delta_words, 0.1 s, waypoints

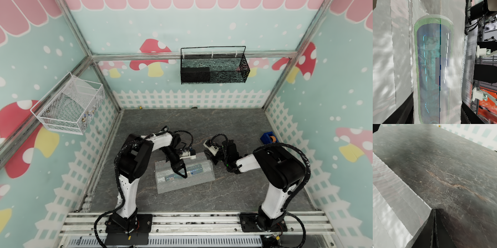R 122 783 417, -66 54 52, 59 -7 81, 0. L -13 762 277, 51 66 -55, 16 -70 -69, 54. Camera 796, 0 77 63, 100 0 0

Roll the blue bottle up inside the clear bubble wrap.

R left 1 up 13 away 4 tipnear 1 ccw 7 tipleft 1 L right 3 away 7 tipaway 1 tipright 1 close 11
